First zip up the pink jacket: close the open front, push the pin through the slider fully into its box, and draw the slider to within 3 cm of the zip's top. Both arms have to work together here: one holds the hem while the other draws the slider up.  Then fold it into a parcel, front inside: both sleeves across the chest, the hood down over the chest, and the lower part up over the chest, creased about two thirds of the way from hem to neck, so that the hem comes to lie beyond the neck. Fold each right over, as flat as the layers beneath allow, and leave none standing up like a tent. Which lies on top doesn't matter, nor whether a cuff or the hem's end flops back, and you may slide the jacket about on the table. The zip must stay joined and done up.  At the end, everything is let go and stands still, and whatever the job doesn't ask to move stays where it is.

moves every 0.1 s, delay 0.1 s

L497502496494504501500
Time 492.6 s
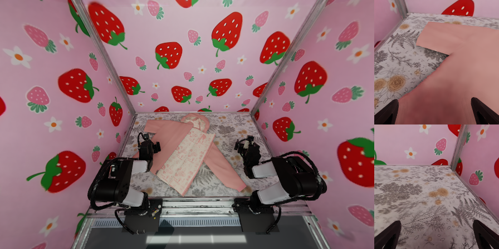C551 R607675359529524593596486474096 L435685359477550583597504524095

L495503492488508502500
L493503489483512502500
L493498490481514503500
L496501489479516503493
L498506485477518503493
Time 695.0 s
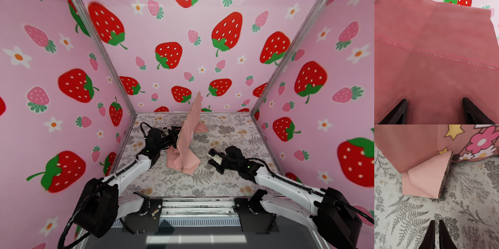C551 R536676319433566534546501589007 L501637351581514557495405530073

R464510506
R460505513
R456496519504504504500
R455491520505504505500
R454493519505504505500
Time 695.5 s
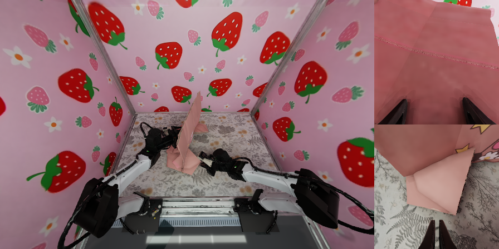C551 R523683319435569530544502590007 L501637351581514557495405530073

R454496519504504504500
R456497518503503504500
R470501515503503503500
R484504513503503503500
R492508510503502503500
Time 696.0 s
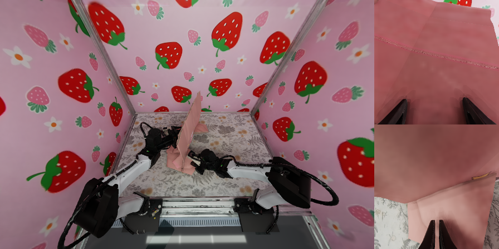C551 R510686322434568533545501589007 L501637351581514557495405530073

R494511508502502502500
R497516505 L500503499
R499519504 L500506499
R499513503 L500505499
R498511503 L500507499
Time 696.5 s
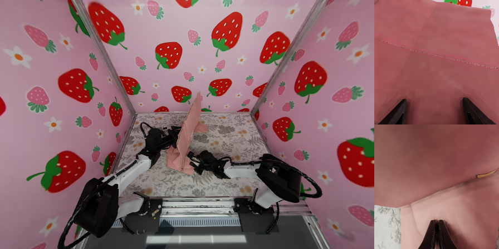C551 R509691323434567534546501589007 L501638351581515557495405531073

R499511503 L500507498
R500515502 L500507498
R501514501 L500506498
R502515500 L499506497
R503517499 L499506496
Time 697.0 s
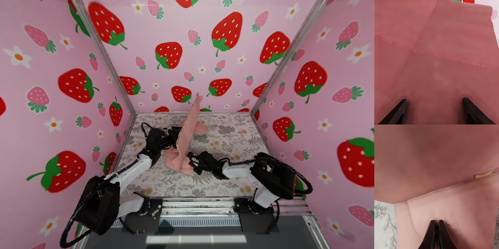C551 R508692324432564536546500589007 L502640351580515557496405532073

R504520499498500497500 L499507496
R505521498498500497500 L500507497
R505520497498500497500 L500506497
R507519496497500496500 L499506497
R507519496496500495500 L499505496
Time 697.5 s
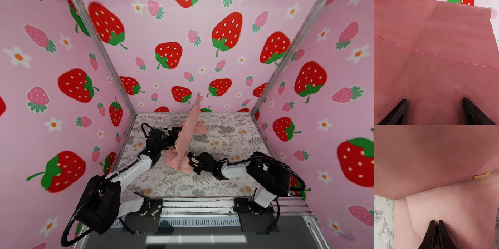C551 R507693325430561537547500588007 L502640351580515557496405531073

R508519495496500494500 L499505496
R508519495496500494500 L499505497
R508519495496500494500 L499504497
R508518495496500494500 L499503498
R508517495496500494500 L500502499
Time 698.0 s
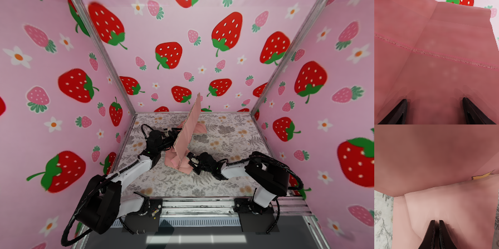C551 R507694325431561538547499588007 L501641350581514557495405529073

R508515495496500494500
R507514494496499495500
R507512494496499495500
R507512494496499495500
R507512495496499496500
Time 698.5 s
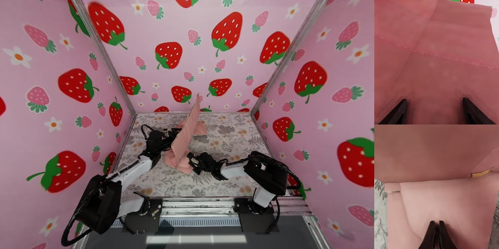C551 R507695325431562538548499588007 L501641350581514557495405530073

R507512495496499496500
R506511494496499496500
R506511494496499496500
R506512494496499496500
R506512494496499496500
R506511495496499496500
R506512494496499496500
R506511494496499496500
R506511495496499496500
R506512495496499496500 L490499504499500497490
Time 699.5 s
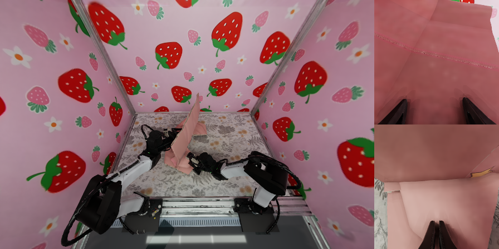C551 R507695325431562538548499588007 L501641350581514557495405530073

R506511495496499496500 L481497507498500494490
R506511494496499496500 L469497511497500491490
R506511494496499496500 L465498512497502490490
R506511494496499496500 L463501512498503489490
R506511494496499496500 L464503511499504489490
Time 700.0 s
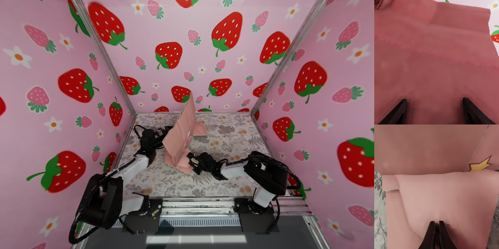C551 R507695326431562538548499588007 L489641356580510560484408535073

R506512494496499496500 L466504509500504492490
R506511495497499496500 L468504508502504496490
R506511495497499496500 L469505508503504498490
R506511495497499496500 L470507508503504499490
R506511495497499496500 L471509509503504500490
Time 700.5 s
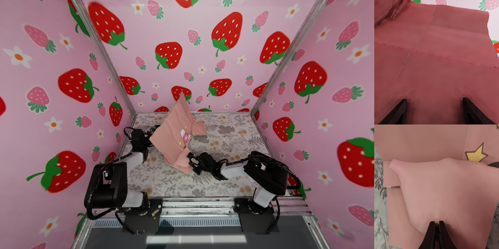C551 R507695325431562537547499588007 L472646362580505560477410537073

R506511495497500496500 L472510510503504500490
R506511495497500496500 L473513510503504500490
R507511495497500495500 L473515510503504501490
R507511495497500495500 L482510506503503501490
R507512495496500495500 L484510505502502501490
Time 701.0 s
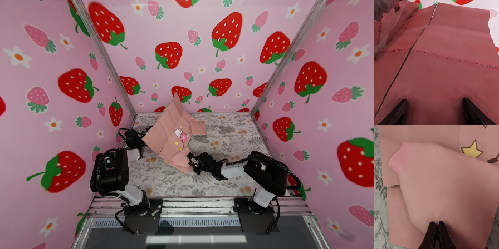C551 R507695325431562537547500588007 L463652365581503558477410537073

R507512495496500495500 L485511505502502501490
R507512495496500495500 L483514506
R507512495497500495500 L485511506
R507512495497500495500 L488510505
R507512495497500495500 L489509504
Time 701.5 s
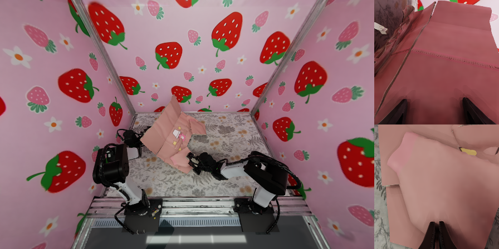C551 R507695325431562537547500588007 L460655366583503556478410537073

R508512495496500495500 L488510505
R508512495497500495500 L487511506
R507512495497500495500 L487511506
R508512495497500495500 L486511506
R508512496497500495500 L486512506
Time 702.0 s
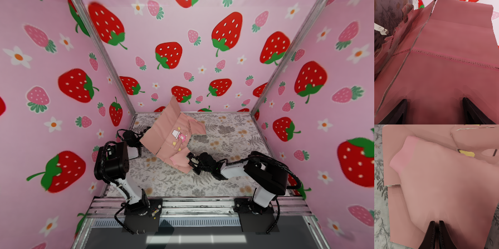C551 R507694325430561537547500588007 L458658366584502555479409536073

R508513495496500495500 L488510506
R509513495496500494500 L489507505
R509513495496500494500 L490506505499497500490
R509513496496501494500 L491505505499497500490
R508513496497501494500 L491505505499497500490
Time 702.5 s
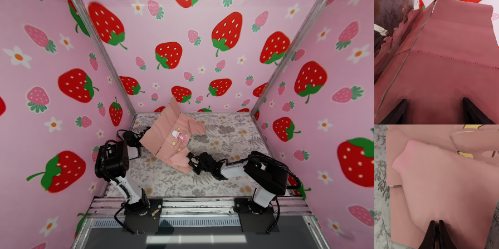C551 R507694325430561537546500589007 L457659367584502555479409536073

R509513496497501494500 L491505505500497501490
R508513496497500494500 L492504504499497501490
R509513495496500494500 L493503504
R509514495496500494500 L495502503
R510514495496501494500 L497501502
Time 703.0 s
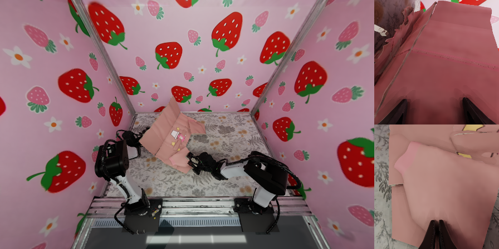C551 R506694325429560536546500589007 L456660367583503556479409536073

R510514495496501494500 L498500501
R510514495496501494500
R510515495496501494500
R510515495496501494500
R510515495496501494500
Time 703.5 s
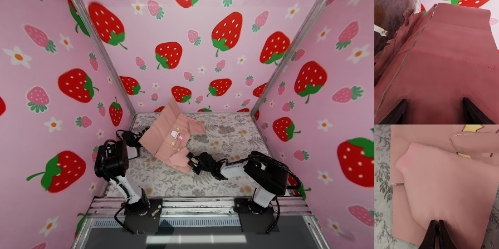C551 R506694325429560536546500589007 L455661368582503557479409536073

R511515495496501493500
R511515495496501493500 L501498500
R510515495496501494500 L502498500
R510515495496501494500 L502498500
R510515495496501494500 L502498500
R510515495496501494500 L499498501501501500514
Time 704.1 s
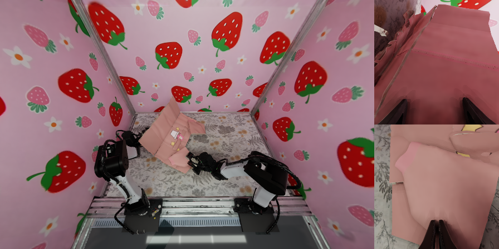C551 R506694325429560537546500589007 L455661368582504557478410537073

R511515495496501493500 L497498501501501500514
R510515495496500493500 L488500505503501504512
R510515495496500494500 L484505504504502509500
R509513495497500495500 L483508502506503515500
R508511496497500495500 L486510498507505520500
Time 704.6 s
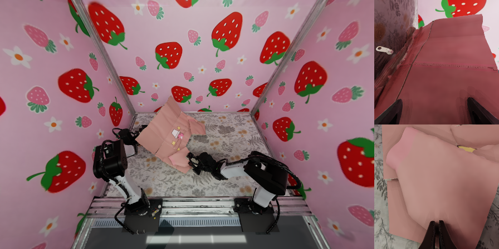C551 R507695325431562537547500588007 L445659374578508562486406530086

R506498496497500495500 L492512492506506522500
R505485497497500495500 L494515490506507523500
R503471498497500496500 L495519487505507522500
R500460500 L494520487505507522500
R485451509503500505500 L495517488506506521500
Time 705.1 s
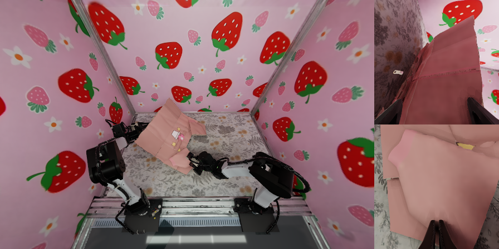C551 R510692323437570532547501588007 L437661375573526563516404521086

R471446517507500511500 L495514490506506520500
R466447519509500514500 L499512491505506515500
R458440524512500518500 L499509493505506515500
R454437526513500520500 L498508494506506516500
R460444523511500519500 L502506494505506511500
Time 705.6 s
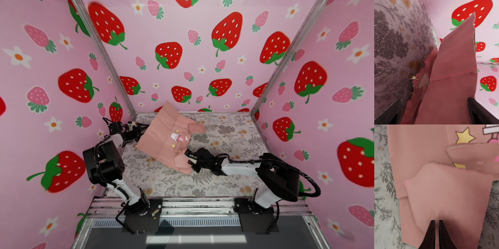C551 R504687326435569533546502589007 L432663374567538564537408516086

R465445521511501518500 L504505495504506508500
R462440522512501520500 L502503496505506510500
R454432527514500523500 L499503497507505514500
R457434525514500522500 L501502497506505510500
R466440520513500520500 L505501496504505506500
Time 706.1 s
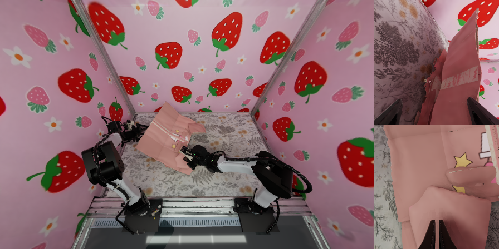C551 R497682330431564535547502588007 L429665375560546565551415512086

R471443517512500519500 L507499496504505504500
R463436521513500521500 L504498497506506508500
R464436521513500521500 L505497497505506507500
R467437518513500521500 L506496497505505504500
R465433519514500522500 L504496498506505507500
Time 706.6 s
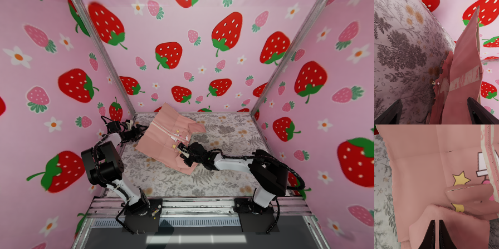C551 R492678333429560536547502588007 L427666375556549566559420510086

R467436518513500521500 L505497498505505506500
R466434519513500521500 L505497498505505506500
R462428521514500523500 L502498499507506510500
R466431519514500522500 L503497499506506508500
R470435516513500521500 L505496498506505505500
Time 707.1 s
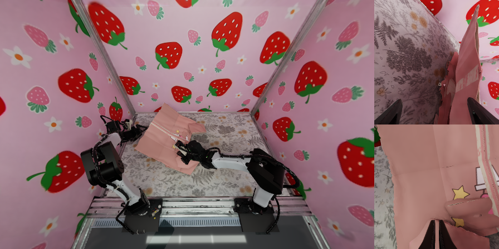C551 R486674336425555538546502589007 L424667375551553567567426507086

R468431517514500522500 L503496499507505508500
R470433516513500521500 L505495499506505506500
R472434516513500520500 L507496499505506505500
R475435514512500520500 L507498499505506504500
R477438512512500519500 L502499500507505510500
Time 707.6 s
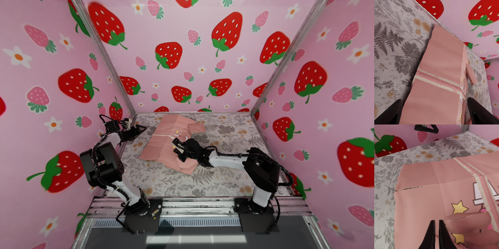C551 R483671338423551539546502589007 L422667375548555569572431505086

R478440512512501519500 L497500501509505515500
R481441510511501518500 L493500502511505520500
R481441510511500518500 L491502502511506523500
R482442510511500518500 L490505505509507524494
R482442511511500518500 L489506509507508524494
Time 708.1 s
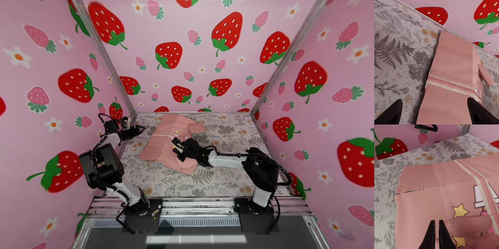C551 R480669338422548540546502589007 L416667377534560573588452499082

R484446510511500517500 L488506511506508524489
R488455507509500514500 L487506515506509525492
R493466504507500511500 L493507513504508518500
R495474502505500508500 L495511513503508516493
R497479501504500506500 L497514512501508514493
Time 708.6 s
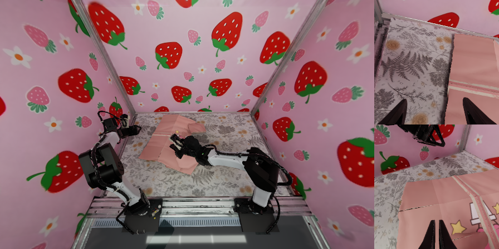C551 R477660341417537542546501589007 L409666380520564574597476494069

R499484501503500504500 L497513513502508514500
R500488500502500503500 L501511511502507510500
R500494500 L503510510502507509493
L503509510502507508493
R501504500 L503509511502508509500
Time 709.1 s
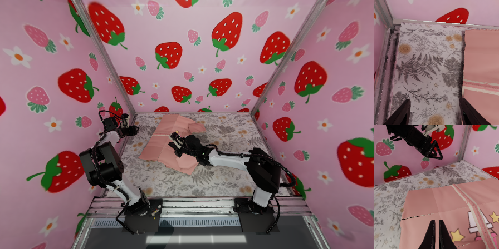C551 R476655341416532543546501589007 L405668381513566574599488493061

R501504500 L503510512502508509500
R501504500 L503510512502508509500
R501504500 L505510511502507507500
R501504500 L508509510501507504500
R501504500 L511508509501506502500
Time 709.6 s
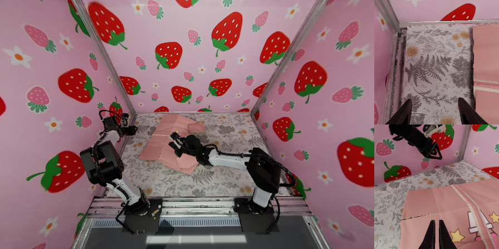C551 R476655341416532543546501589007 L402668383508566574600498491061

R501504500 L512507509501506501500
R501504500 L513508508501506500500
R501504500 L514508507501507499500
R501504500 L513507506501506499500
R501504500 L509504504501505499500
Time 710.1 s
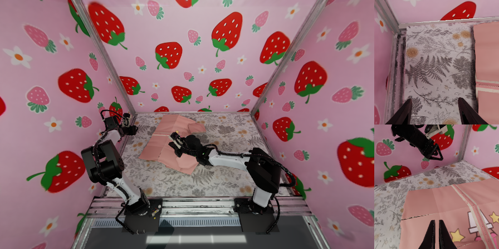C551 R476655341416532543546501589007 L404670384510567574599499488061

R501504500 L506500503502503499500
R501504500 L503499501
R501504500 L502500500
R501503500 L502502499
R501503500 L501503498
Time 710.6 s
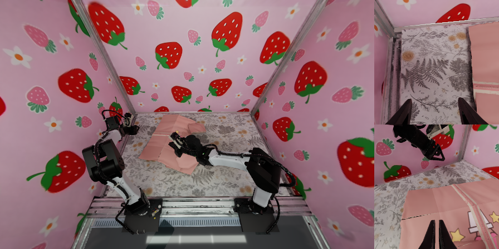C551 R477656341416533543546501589007 L405669385512565575599499485061

R500503500 L501503498
R500502500 L500503498
R500502500 L501503498
R500502500 L501503498
L501503498
L500502498
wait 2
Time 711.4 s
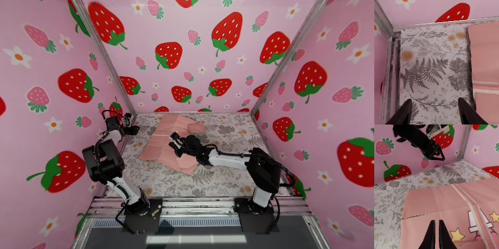C551 R477656341416533543546501589007 L405670385512565575599499485061

R515501500499503498507 L501499497499500500504
R530501500498505497507 L502496496
R542500499497507496506 L503494494
R548493500497509497515 L504491493499500500506
R549489504498511498515 L505489492500500500506
R548494503498511497509 L505484492
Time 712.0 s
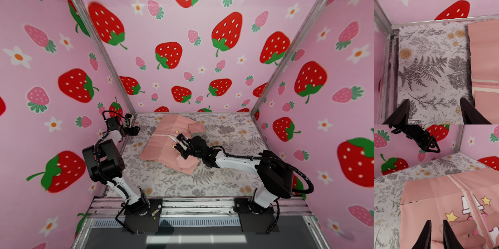C551 R490656339420538546551502586024 L405671384513567574599497485069

R548499502497511496515 L505480492501499501506
R550502502496510495515 L504478492502499501506
R549503502496510494509 L504478492
R550502501496510495515 L504481491501499501506
R549503500496510494515 L504482491501499500505
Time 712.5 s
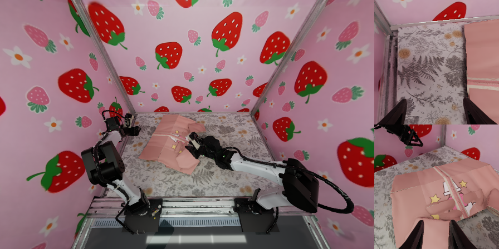C551 R509654339428544554561503579046 L407668382513566574599498485078

R549506499495510494509 L504482491
R549506499495510494515 L504482491500499500506
R550507499495510494515 L504481491501499501506
R549508498495510493509 L505481491
R550509498495509493515 L505481491501499501506
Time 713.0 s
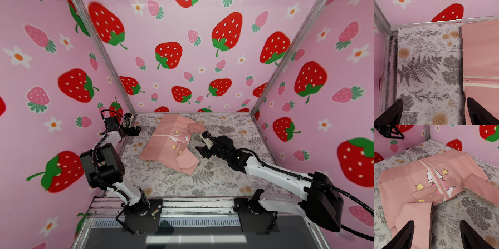C551 R528653339437549561571503570065 L409665380513566574599498485085

R549510497494509493515 L504482491501499501506
R546511496494508493509 L503483492
R532511495495504494500 L502486493
R526512494496503494515 L501488494
R523512494496502494515 L501489495
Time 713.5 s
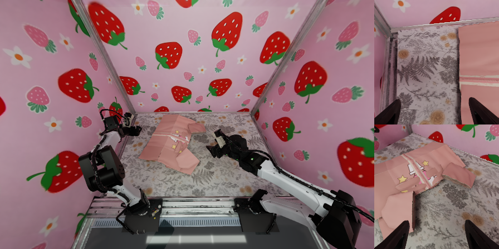C551 R541652340446553566578502562080 L410663379513566574599498484089

R523511494496502495509 L500489495
R520508495497501496500 L500489496
R516508495497500496500 L500489496
R512509495497499496500 L500490497
R511508495497499496500 L499494498
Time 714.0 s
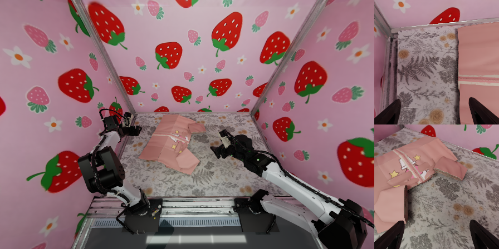C551 R549653339451557566581502558087 L410660378512565575599499485090

R511507496498499497500
R511506496498500497500 L499502499
R509505496 L499502500
R506506496499499497500
R504506497
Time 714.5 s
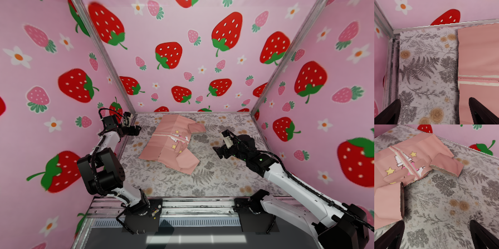C551 R552653339453558567582501557087 L410660377512565575599499485090

R502506497
R502506497
R502506497
R502506497
R502505498
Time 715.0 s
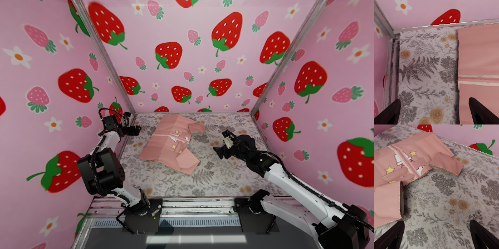C551 R552654339453559566582500558087 L410660377512565575599499485090

R501503499
hold
hold
hold
hold
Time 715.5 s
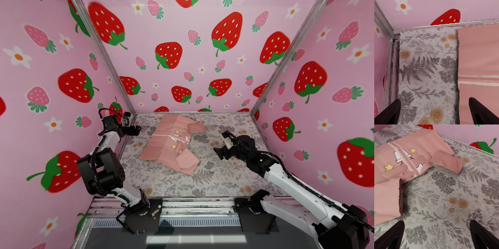C551 R553655338453559566581500558087 L410660377512565575599499485090

hold
hold
hold
hold
hold
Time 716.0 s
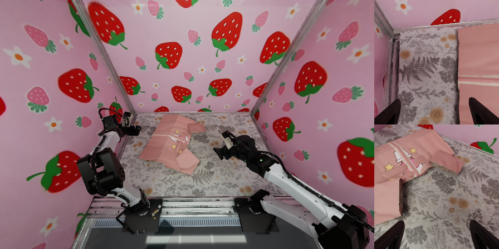C551 R553655338453559566581500558087 L410660377512565575599499485090

hold
hold
hold
hold
